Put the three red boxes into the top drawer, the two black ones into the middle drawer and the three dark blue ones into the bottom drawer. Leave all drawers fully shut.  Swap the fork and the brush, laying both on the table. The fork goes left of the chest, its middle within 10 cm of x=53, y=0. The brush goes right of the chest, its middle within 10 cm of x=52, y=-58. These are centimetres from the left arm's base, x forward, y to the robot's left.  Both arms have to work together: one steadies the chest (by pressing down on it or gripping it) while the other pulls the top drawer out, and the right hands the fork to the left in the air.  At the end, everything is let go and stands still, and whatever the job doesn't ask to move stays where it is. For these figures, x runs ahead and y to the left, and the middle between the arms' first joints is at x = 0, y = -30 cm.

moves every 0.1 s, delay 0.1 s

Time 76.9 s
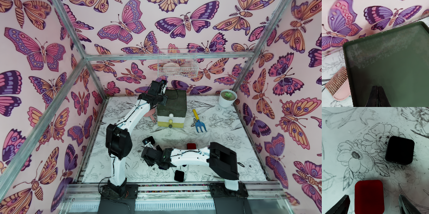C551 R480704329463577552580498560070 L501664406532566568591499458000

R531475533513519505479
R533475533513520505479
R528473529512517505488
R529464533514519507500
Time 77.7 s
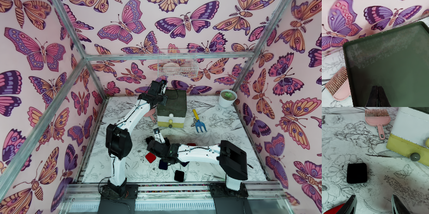C551 R495694345480561577595493530050 L501664406532566568591499458000

R539459541519526508500
R535458537519525509500
R530455534519523510500
R525461531516518508500
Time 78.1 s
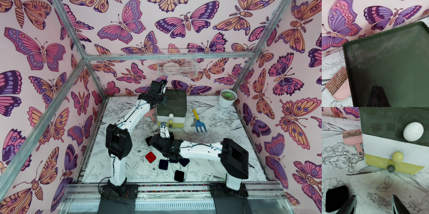C551 R503688355495550587599494509050 L501664406532566568591499458000

R521467528513515507500
R520475525510512505500
R517480521508509504500
R514484518507508503500
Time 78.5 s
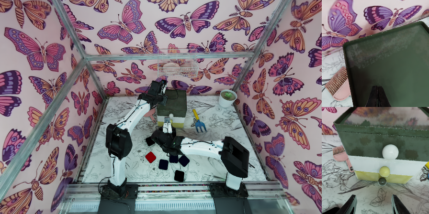C551 R507683362502543590600498499050 L501664406532566568591499458000

R513486516506507502500
R512487515506506501500
R512488515505506500500
R512490515505506500500
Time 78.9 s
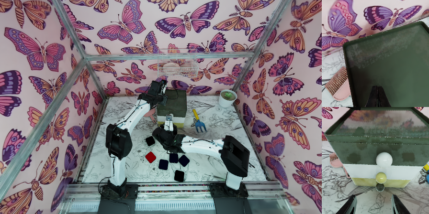C551 R509681365504541591600500495050 L501664406532566568591499458000

R511491513505505500500
R509492510504504499500
R508493507504504499500
R508494506503504499500
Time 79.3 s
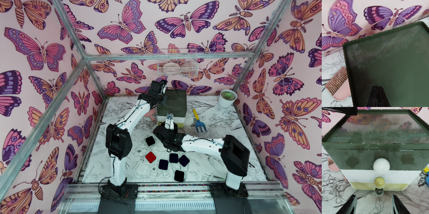C551 R510680367505540592600500494050 L501664406532566568591499458000

R508494506503504499500
R508494506503504499500
R506495505503503499500
R504495504502502500500
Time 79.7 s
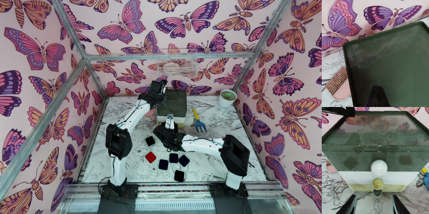C551 R511680368508538592600499492050 L501664406532566568591499458000

R502497502
hold
hold
hold
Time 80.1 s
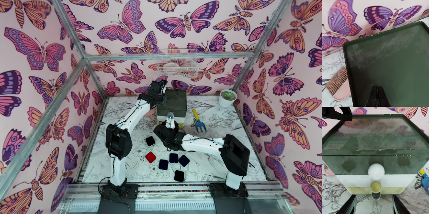C551 R512679368509537592600499491050 L501664406532566568591499458000

hold
R496498508501498502500 L502507503502500499500
R493497516502496504500 L503514507504501499500
R496498526501497503500 L503517506504501499500
R498502532499497501500 L503513505504501499500
R499505527498497500500 L502511504503501499500
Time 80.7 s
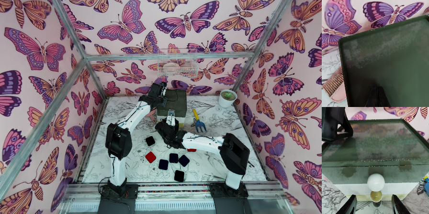C551 R513678375510535593599501489050 L502669407532565568591500458000

R499506519497497499500 L501517501
R496505508497496499460 L499519498499501501500
R493504503498496500460 L498520496497501502500
R493504500498496501467 L498520496495501503500
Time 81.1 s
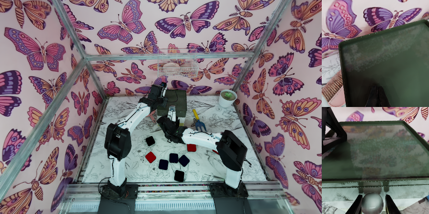C551 R514678380510536593599500489029 L502669408534562571591499458000

R495504499498497500471 L498520496495501503500
R497505500498498499471 L498520496495501503500
R500505500498499498471 L498520496495501503500
R504512487494499495490 L498520496495501503500
R508519474491499492490 L498520496495500503500
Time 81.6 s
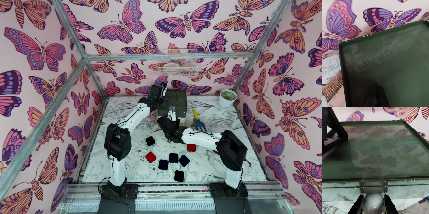C551 R514678380510536593599500489029 L502669408534562571590500457000

R508519474491499492490 L498519496495500503500
R510517463486499492490 L498519496495500503500
R510515452482499493490 L498519496495500503500
R509514448480499493490 L498518496495500502500
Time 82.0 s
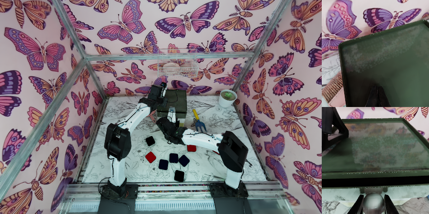C551 R514678375510540591599500489029 L502669408534561571590500457000

R510512444478499494490 L498518496495500502500
R510511442478499495490 L498517496495500502500
R511510444479499495490 L498517496495500502500
R510509442479500497490 L498517496494500502500
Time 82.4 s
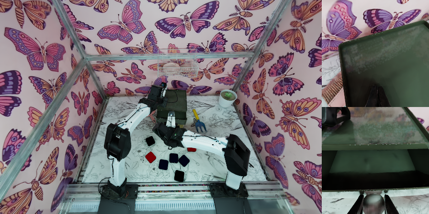C551 R513679362511552585599498489029 L502669408534561572590500457000

R509507442479500498490 L498517496494500503500
R509506445480500499490 L498517496494500503500
R507505450483500500490 L498516496494500503500
R505504456486500502490 L498516496495500502500
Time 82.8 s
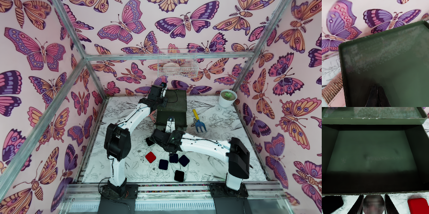C551 R512679350510562577599497489029 L502669408534561572590500457000

R503503461488500503490 L498516496495500502500
R503502468490500503490 L498516496494500502500
R501500473492500504490 L498516496494500502500
R499499477494499504490 L499516496494500502500
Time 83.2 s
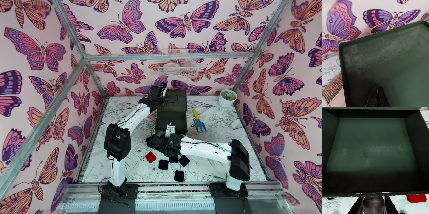C551 R511679343510565575599497490029 L502669408534561572590500457000

R497498478495499505490 L499516496495500503500
R496498481496499505490 L499516496495500502500
R495498483496498506490 L498516496494500502500
R495500487495499505521 L498516496495500502500
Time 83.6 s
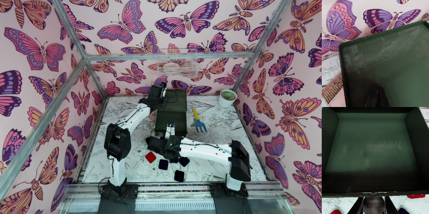C551 R511679341510566575599497490029 L502669408534561572590500457000

R495502491495499505521 L498516496494500502500
R495504492495499504519 L499516496495500502500
R498502494497499502500 L499516496494500502500
R500501495 L499516496494500502500
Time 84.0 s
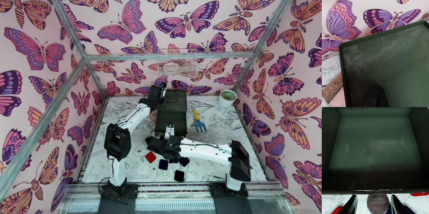C551 R509680340507568573600500490049 L502669408534561572590500457000

R502500495 L498516496495500502500
R502500495 L499516496495500502500
R503500495 L499516496495500502500
R503500495 L499516496495500502500
R503500495 L498516496495500502500
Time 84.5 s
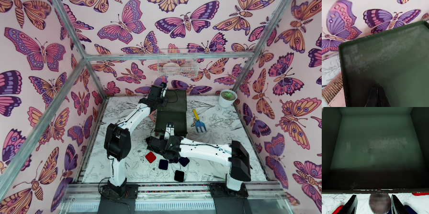C551 R509680340506568573600501491049 L502669408534561572590500457000

R503500496 L498516496495500502500
R503499496 L498516496495500502500
R502499497 L499516496495500502500
R501498498 L499516496495500502500
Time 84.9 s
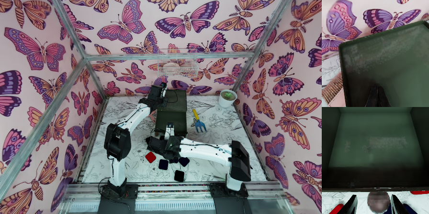C551 R509680339507569572600499491049 L502669408534561572590500457000

R501498499 L499516496495500502500
R501498500 L498516496495500502500
R501498500 L498516496495500502500
R501498500 L498516496495500502500
L499516496495500502500
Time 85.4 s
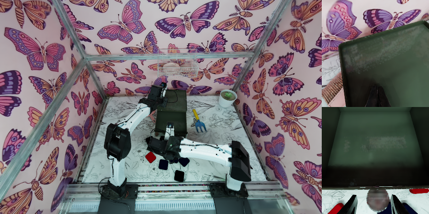C551 R509680339507569572600499491049 L502669408534561572590500457000

L499516496495500502500
L499516496495500502500
L498516496495500502500
L498516496495500502500
R505504499500501498500 L498516496495500502500
R510507499499501495500 L499516496495500502500
R507493492500501497500 L499516496495500502500
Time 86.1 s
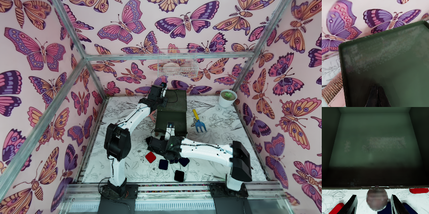C551 R510680339507569572600499490049 L502669408534561572590500457000

R502477485500500500500 L499516496495500502500
R509481477499497503500 L498516496495500502500
R519490473497495506500 L498516496495500502500
R525501477495495504500 L498516496495500502500
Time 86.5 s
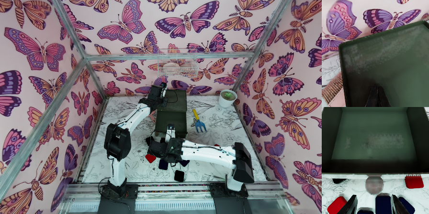C551 R513676332504570571600500494049 L502669408534561572590500457000

R529511483494496503500 L499516496495500502500
R526516488494497502500 L499516496495500502500
R532522488493497501500 L499516496495500502500
R534519491493499501535 L498516496495500502500
